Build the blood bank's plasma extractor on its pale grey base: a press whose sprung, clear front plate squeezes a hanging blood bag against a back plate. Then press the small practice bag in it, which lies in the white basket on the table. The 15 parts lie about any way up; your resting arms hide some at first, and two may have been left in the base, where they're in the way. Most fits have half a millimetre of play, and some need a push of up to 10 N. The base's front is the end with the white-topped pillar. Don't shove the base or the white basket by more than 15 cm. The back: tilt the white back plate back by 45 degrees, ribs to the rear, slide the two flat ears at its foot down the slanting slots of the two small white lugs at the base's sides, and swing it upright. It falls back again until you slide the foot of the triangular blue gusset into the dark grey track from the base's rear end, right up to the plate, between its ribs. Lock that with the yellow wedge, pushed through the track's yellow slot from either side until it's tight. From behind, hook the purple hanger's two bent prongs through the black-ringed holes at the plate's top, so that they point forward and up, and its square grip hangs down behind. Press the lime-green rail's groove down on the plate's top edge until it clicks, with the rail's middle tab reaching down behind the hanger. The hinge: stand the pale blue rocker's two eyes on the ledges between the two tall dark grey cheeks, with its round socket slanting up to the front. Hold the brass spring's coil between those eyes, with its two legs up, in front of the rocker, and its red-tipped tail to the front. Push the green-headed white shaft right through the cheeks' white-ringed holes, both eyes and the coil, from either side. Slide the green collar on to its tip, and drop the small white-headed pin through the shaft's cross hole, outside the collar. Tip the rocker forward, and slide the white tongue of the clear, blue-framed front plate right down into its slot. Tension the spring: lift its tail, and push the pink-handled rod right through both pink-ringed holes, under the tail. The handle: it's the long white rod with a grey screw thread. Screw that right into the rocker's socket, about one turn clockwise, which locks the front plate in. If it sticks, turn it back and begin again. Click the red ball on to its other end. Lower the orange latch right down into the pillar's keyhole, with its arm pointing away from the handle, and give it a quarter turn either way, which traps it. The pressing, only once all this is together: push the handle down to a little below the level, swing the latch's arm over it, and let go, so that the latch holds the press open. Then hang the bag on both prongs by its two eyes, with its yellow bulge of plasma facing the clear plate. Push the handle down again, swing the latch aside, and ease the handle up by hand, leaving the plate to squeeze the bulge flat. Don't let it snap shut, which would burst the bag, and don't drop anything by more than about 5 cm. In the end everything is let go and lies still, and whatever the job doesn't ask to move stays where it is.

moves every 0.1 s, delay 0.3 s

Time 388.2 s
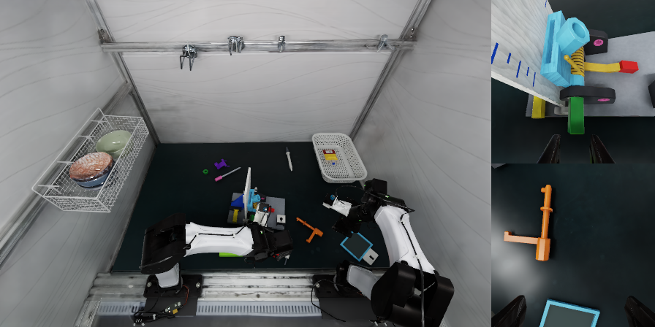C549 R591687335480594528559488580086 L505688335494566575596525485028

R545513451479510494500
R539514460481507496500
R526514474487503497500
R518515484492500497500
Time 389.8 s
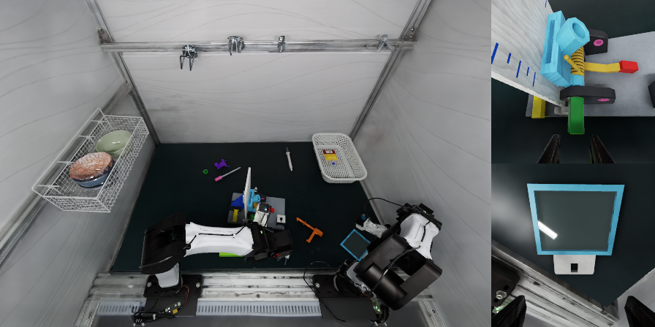C549 R620696311501600500578499563086 L505688335494566575596525485028

hold
hold
hold
hold
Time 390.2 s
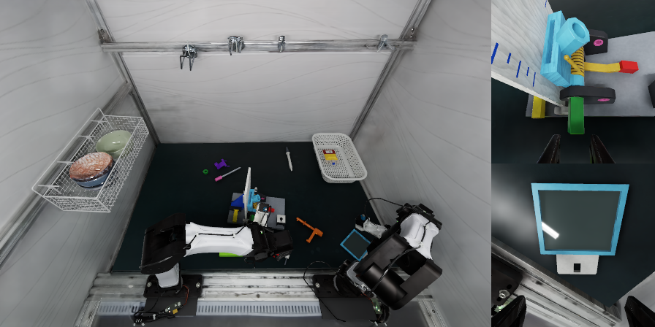C549 R619696310500600499578501563086 L505688335494566575596525485028

R503513499501501500500
R506524498
R508529499502502500500
R511525504504500498500
R512519508505500496500
R510516510505499496500
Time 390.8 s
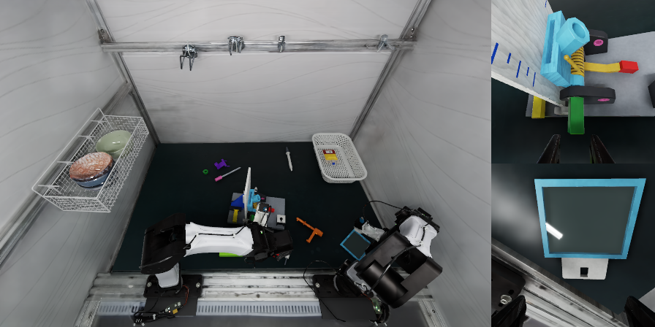C549 R618699308498600497579504562086 L505688335494566575596525485028

R508512510504499497500
R507510509504499497500
R507509508504499497500
R505509507504500498500
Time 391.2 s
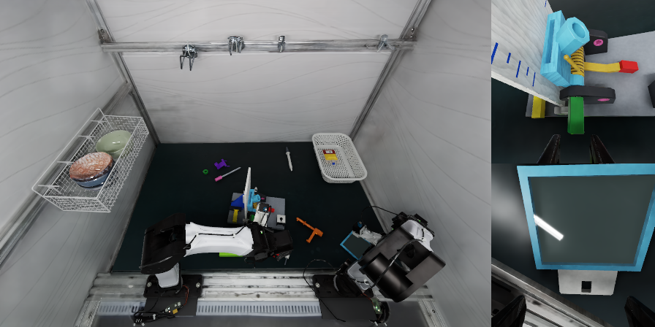C549 R619708307497600497579504561086 L505688335494566575596525485028

R505509507503500498500
R505509507503500498500
R505507507503500498500
R505504506503500498500
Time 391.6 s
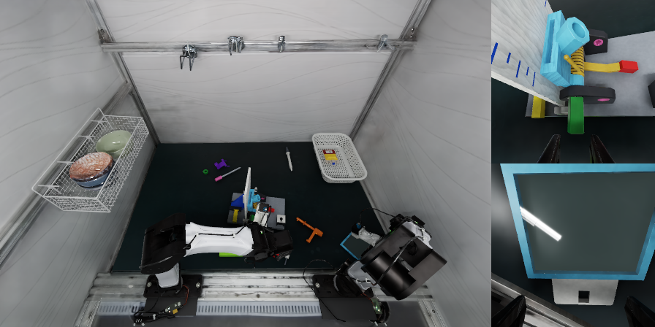C549 R620711308498600498579503561086 L505688335494566575596525485028

R505502506503500498500
R504501506503500499500
R503501505
R502500505
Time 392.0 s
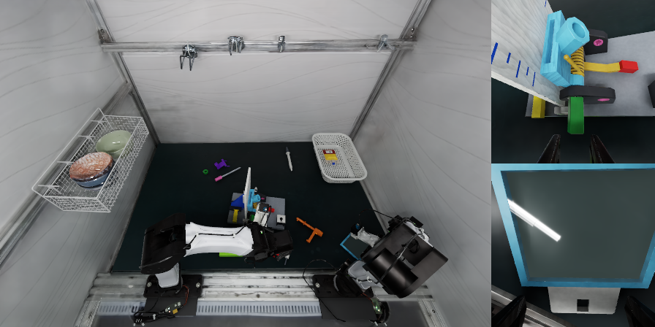C549 R620713308499600498579502561086 L505688335494566575596525485028

R502500505
R501500504
R500500503
hold
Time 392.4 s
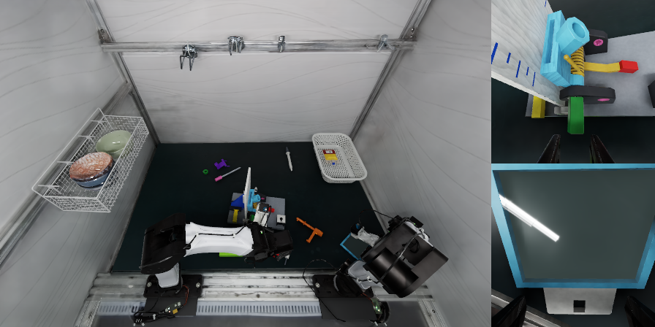C549 R621713308499600499579501561086 L505688335494566575596525485028

hold
hold
hold
R500501499
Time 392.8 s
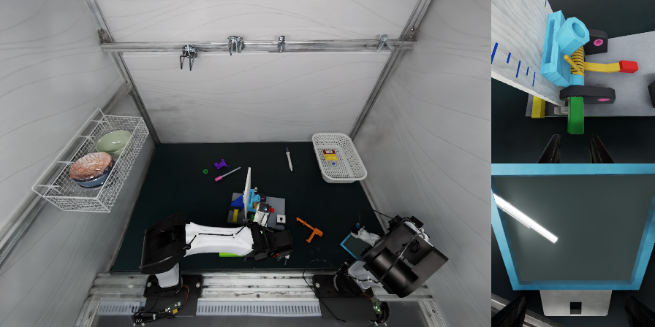C549 R621713309499600501579500561086 L505688335494566575596525485028

R500502499
R500503499
R500504499
R500505499
R500505499
R500504500
R500503500
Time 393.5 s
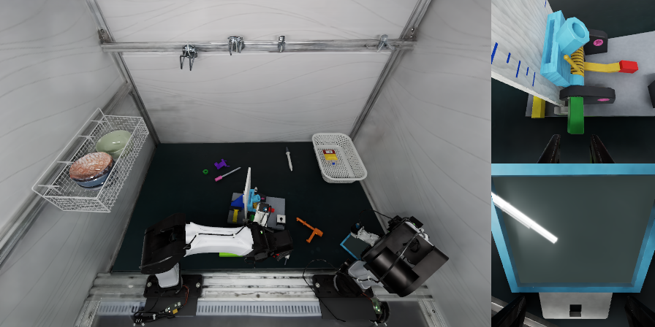C549 R621714309499600501579500561086 L505688335494566575596525485028

R500503499
R500503499
R500503499
R500503500
R500503500
R500503499
R500503499
R500502499
R500502499
R500502500
R500502499500500500460
R500502499500500500460
R499502499500500500460
R499502499499500500460
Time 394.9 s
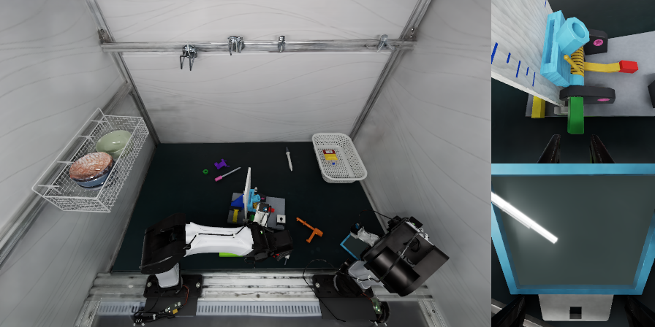C549 R621714309499600501579500562077 L505688335494566575596525485028

R499502499499500500460
R499502499499500500460
R500502498
R500502498
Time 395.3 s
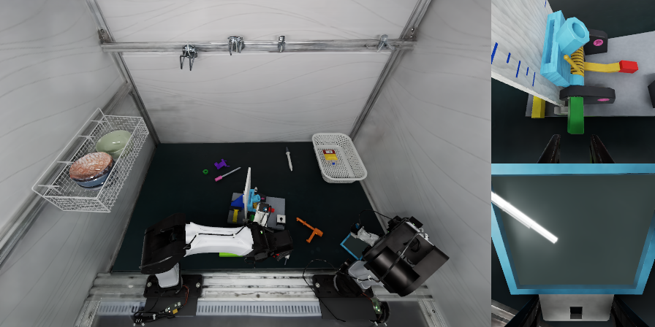C549 R621714310499600501579500562060 L505688335494566575596525485028

R499502499
R499502499
R499502499
R500502498
R500502498
R500502498
R499494499 L508490494499502496500
R499485499 L515480488497503491500
R494464504503501499490 L532465489496509480500
R490443510507502497490 L544456493495512472500
R479432524518502495490 L550450501497517467500
R464433532525502497490 L557447506500520465500
R450442535530502504490 L555443511505522465500
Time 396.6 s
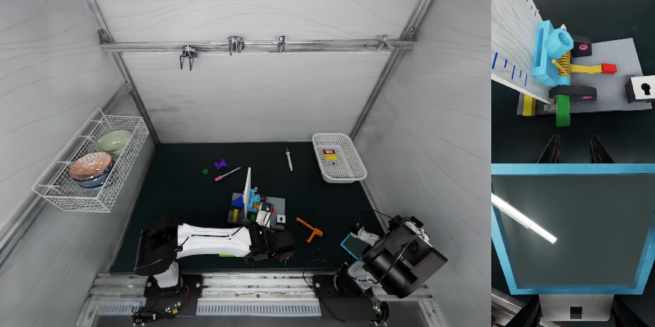C549 R620710309500600501579499562060 L510682332505568573597514480028

R446445538532502508490 L551439513510523465500
R448443542534500512490 L543436512516524467500
R449440545536499514490 L539429511521523467500
R450436545536497518490 L531422509526521467500
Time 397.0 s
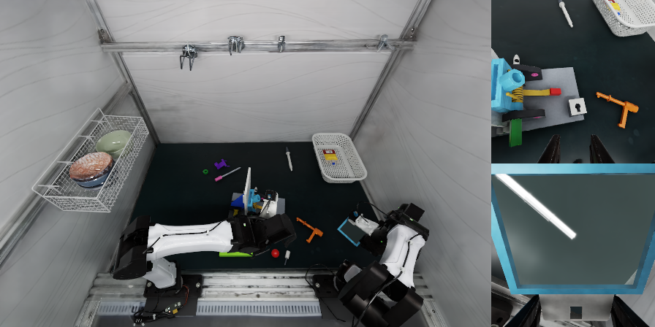C549 R611691319507596526576477561060 L525665333541561568591480464028

R450432545535494519490 L524418508529519468500
R451426545534491521490 L516424507528515471500
R451422545534489522490 L512429506527512474500
R451419541532487523490 L512445506522509480500
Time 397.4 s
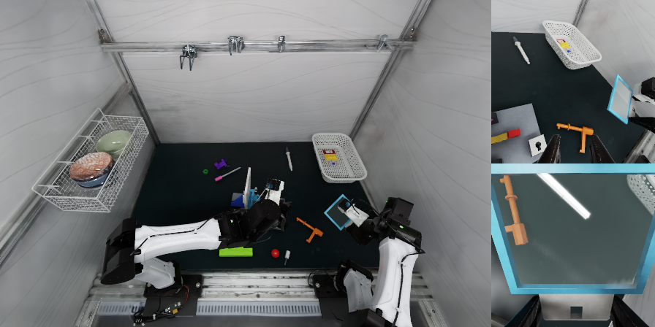C549 R597679329498586552576468557060 L533650336566538565575464445028

R449417538530485524490 L513458507517507485500
R454421533527485522490 L511476505512505491500
R459427529524486520490 L509488503507504495500
R469438523520489515490 L506490501505503496500
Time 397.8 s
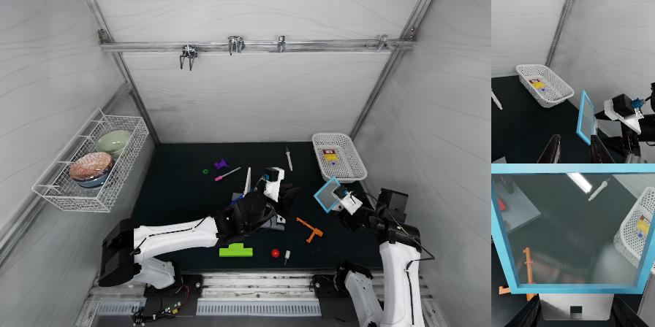C549 R582665340475568569575468558060 L537632339578506562559461429028

R476444518518491512490 L504490501504502496500
R485453513516494508490 L504492502504501496500
R491460508514496505490 L504493502503501497500
R494465505512498503490 L503495502502501498500
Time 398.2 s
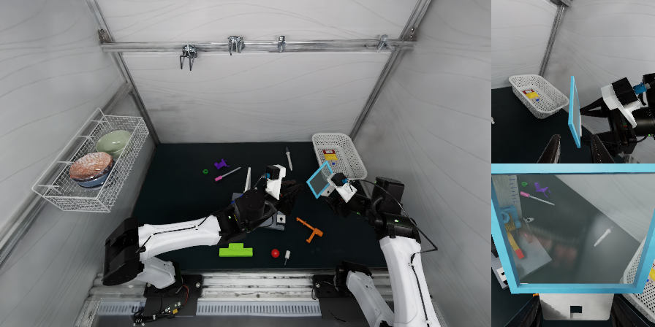C549 R569651349453549573572474564060 L539628340580498560555463425028

R495467504511498502490 L502496501
R495468503511498501490 L501496500
R496468503512498501490 L501498500
R496474503510499501490
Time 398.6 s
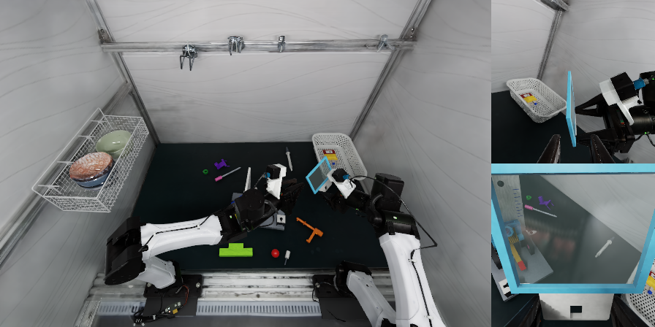C549 R568648351449545573572476565060 L540627341581495559553464424028

R498485503506499501490
R499492501503500500490
R500496500
hold
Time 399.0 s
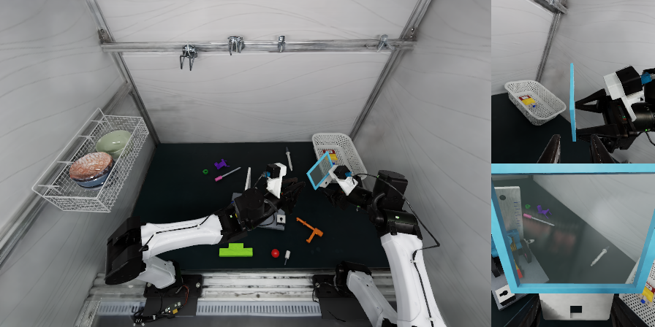C549 R567642352447540575571472564060 L540625341581493558553464423028

hold
hold
R502502500
R501502500
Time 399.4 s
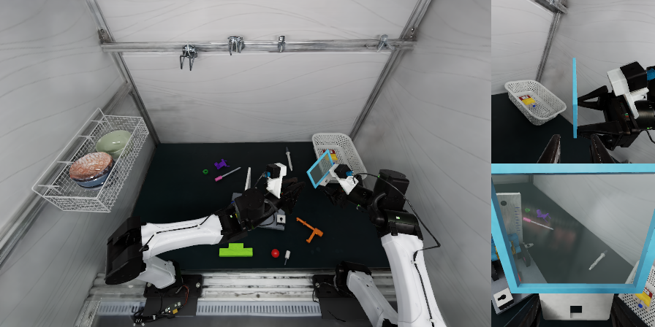C549 R566640352447537576571471564060 L540626341581494558553464423028

hold
R501501500
R501502500
R501502500
R501502500
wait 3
L502493504499501500500
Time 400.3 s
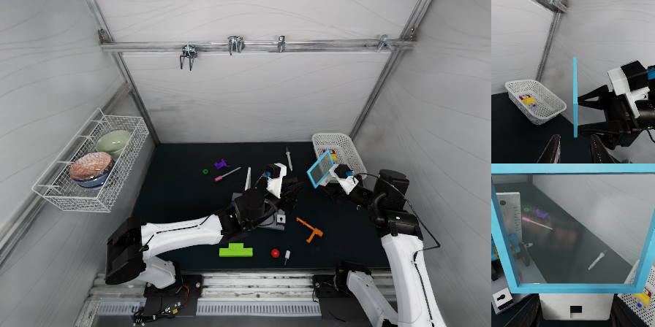C549 R566640352447537576571470564060 L540626341581494558553464423028

L504485509497502500500
L509486512498502500500
L513495511498502500500
L516508508497502502500
L514512506497502503500
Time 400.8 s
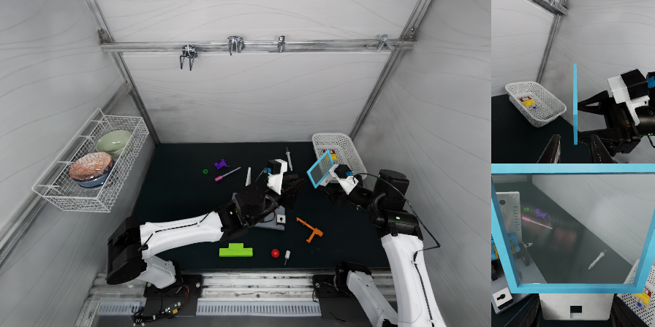C549 R566640352447537576571471564060 L540622343581493559553463423028

L511506505
L508500504
L508499504
L508501504
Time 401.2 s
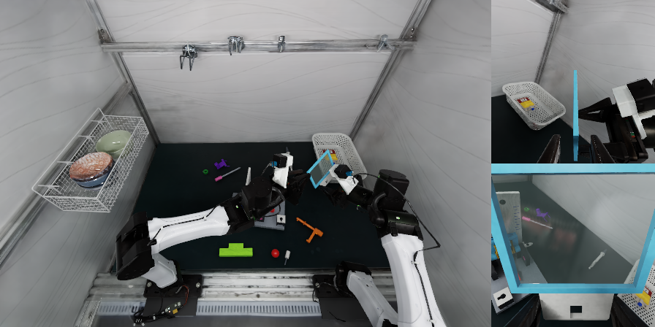C549 R566640352447537576571471564059 L545622346581496558553463424028

L509503504
L507503503
L505502501
L502502500
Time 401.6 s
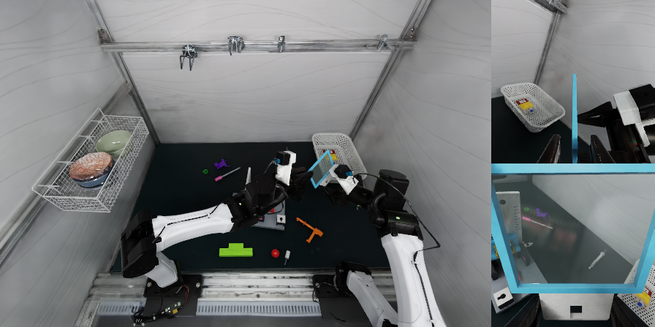C549 R566640352447537576571471564059 L547621347581495558552463423028

hold
hold
L501502500
L501502500
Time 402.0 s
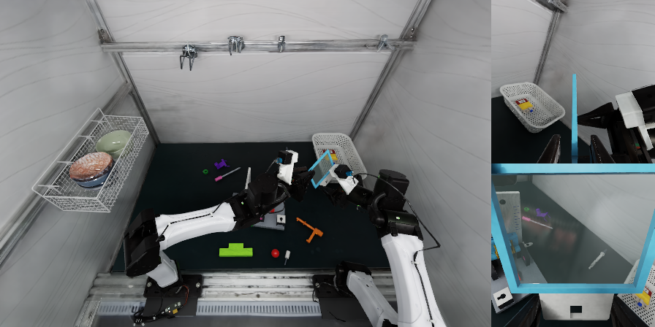C549 R566640352447537576571471564059 L548621348581496558552463423028

hold
hold
hold
hold
hold
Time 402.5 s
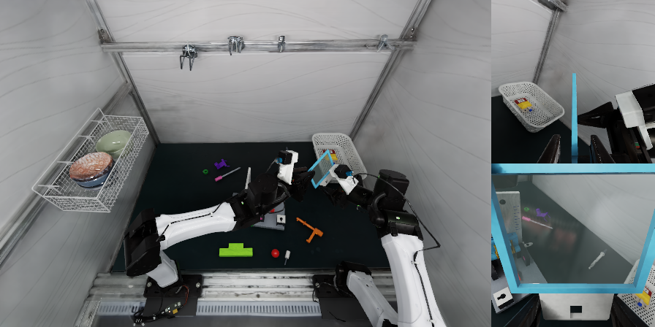C549 R566640352447537576571471564059 L548622348582496557552462423028

L500500500500500500472
L500500500500500500472
L500500500500500500491
hold
hold
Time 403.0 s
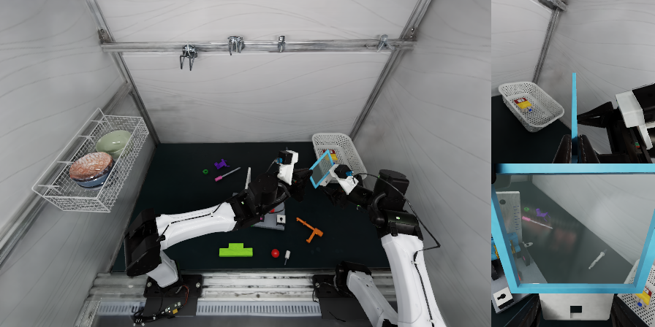C549 R566640352447537576571471564060 L548622348582496557552462423007

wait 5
R500500500500500500516
R500500500500500500516
R500500500500500500514
R500500500 L499497500
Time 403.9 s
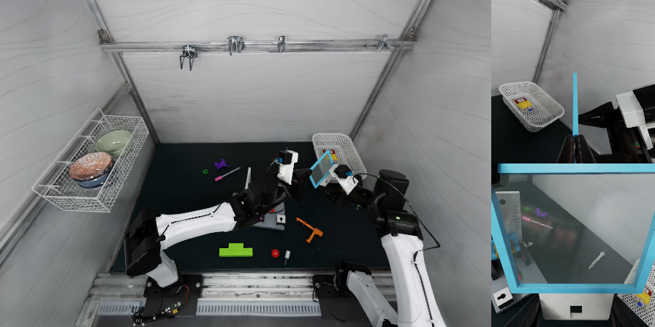C549 R566640352447538576571471564060 L548622348582496557552462424005

R501499500 L499496500
R501500499 L499496500
R506496492 L499496500
R510493485 L499496500
R513490479 L499496500
R509491477 L499496500
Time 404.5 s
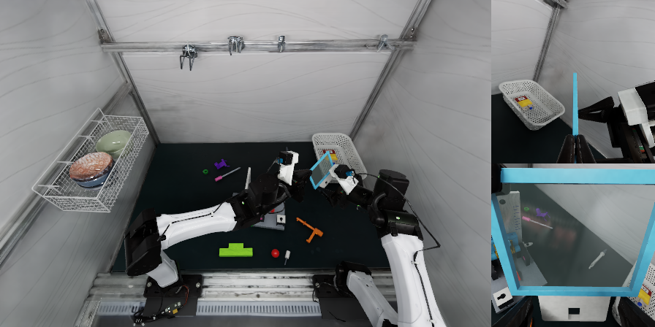C549 R567640352447537576571471564074 L549623348582497557552462424005

R505496479498496501500 L499496500
R499500483497495502500 L499496500
R499503486496496502500 L499496500
R499502487496496502500 L499497500
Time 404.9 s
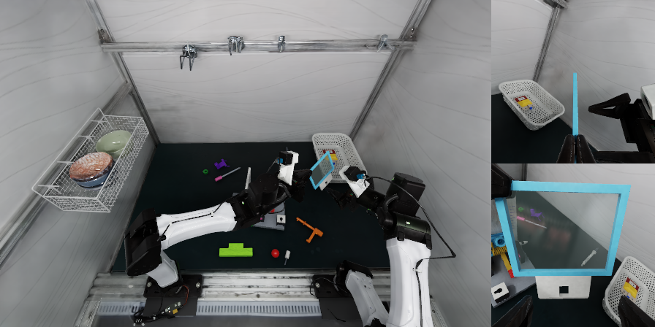C549 R572636348451535579573467560074 L549623348582497557552462424005

R501500488497498502500 L499497500
R501500489497498502500 L499497500
R501501489496498503500 L499497500
R501501489496498503500 L499498500
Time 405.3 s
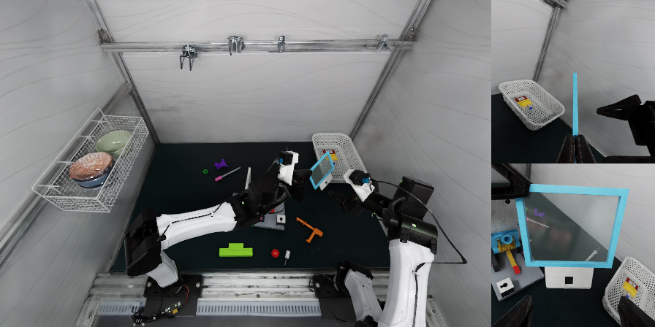C549 R573635344449535579571466561074 L549623348582497557552462424005

R500501491496498503500
R497503492496497503500
R496503494497497503500
R497503496497498503500
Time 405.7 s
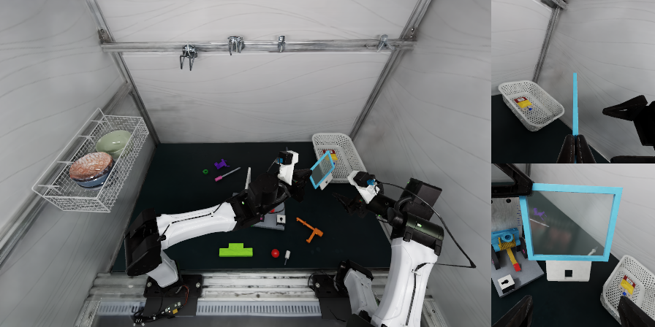C549 R575633342450535579572466561074 L549622348582497557552462423005

R497503497497499503500
R498503497497499503500
R498502498497499503500
R499501499498500502500
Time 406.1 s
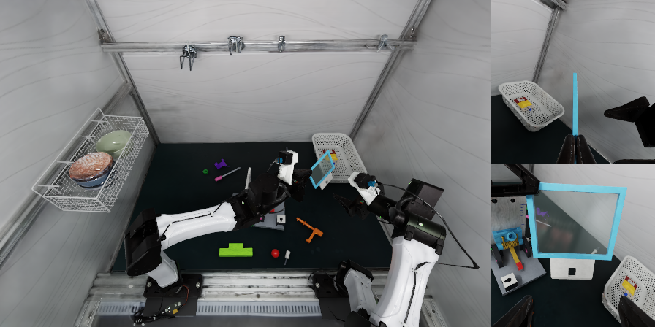C549 R574634341448536578570466562074 L549622348582496557552462423005

hold
hold
hold
R498500491496500505500 L493496502502497500496
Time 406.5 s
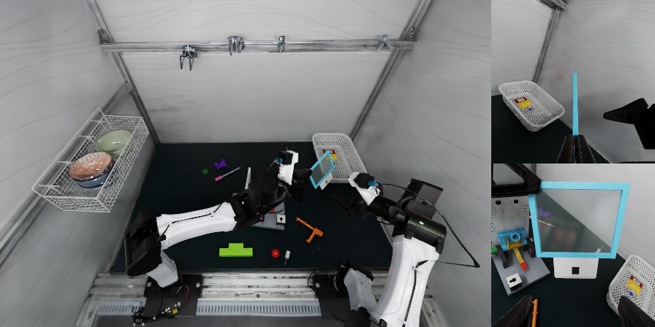C549 R574634340447536577571469564074 L549622348582496557552462423005

R497500482493501510500 L486492504503494501496
R489507482485500518500 L483479503502495495496
R479516486479499525500 L482468502500497490496
R473525494473498529500 L481467500498498489496
R474531502469500530500 L480468499497498489496
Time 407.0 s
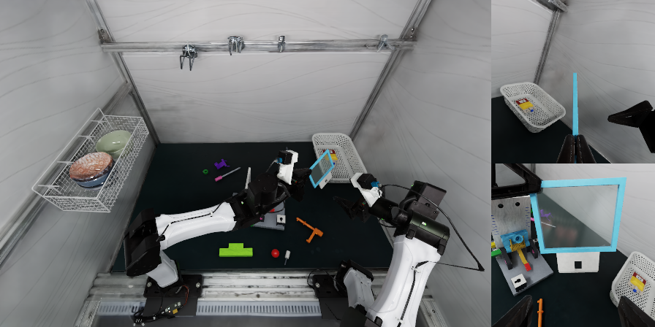C549 R574634338447536577574475563074 L547621349581495558553463424005

R477531512467503528500 L476481498498493497496
R479530520467505526500 L473495498499489505496
R481528527468507522500 L466514499500484516496
R482527532470509520500 L462532499500480525496
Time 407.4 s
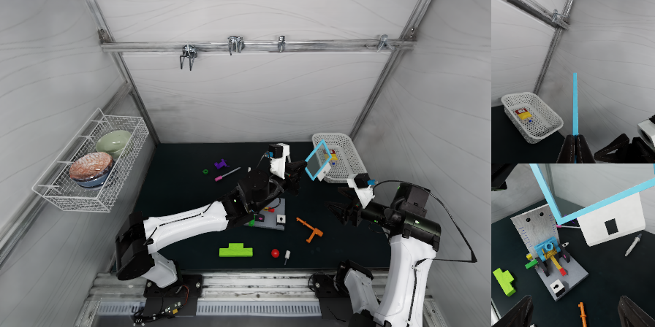C549 R566640335433537564572512568074 L542612349579488560551459425005

R483522532475509516500 L462546498499480531496
R484519531479509513500 L464550498499480533496
R483515530482509511500 L464553501499481533496
R481515529483508511500 L464554502498480532496
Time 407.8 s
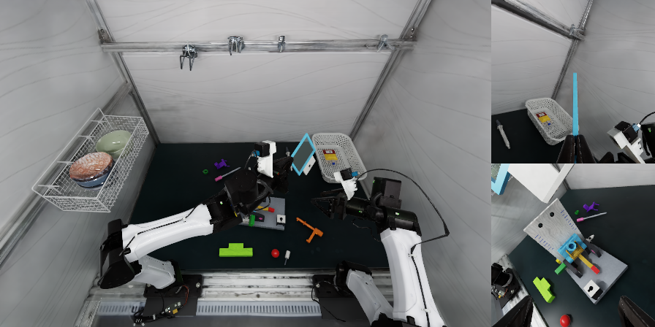C549 R558648339424539552565547560074 L531608349571489570563463431005

R478516528483508511500 L466560505495479529496
R476515527484508511500 L468564507493477526496
R473514527484508511500 L468572510492474522496
R471514527485508511500 L466577512491471520496
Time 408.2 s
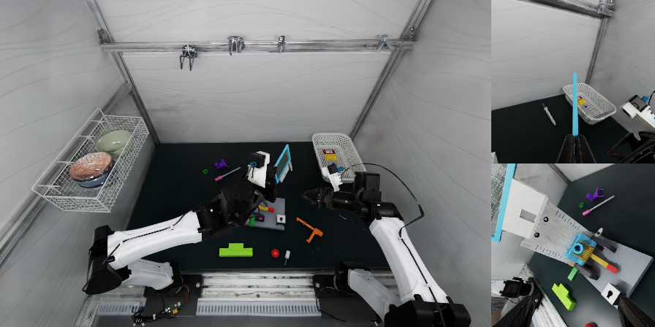C549 R550655347419539543556572540074 L519620349555507583583485446005

R470514526486508510500 L472570510492474516496
R469513525486507510500 L476559507494478513496
R473510523489507509500 L480541503496483509496
R477508521491507508500 L484529501498487507496
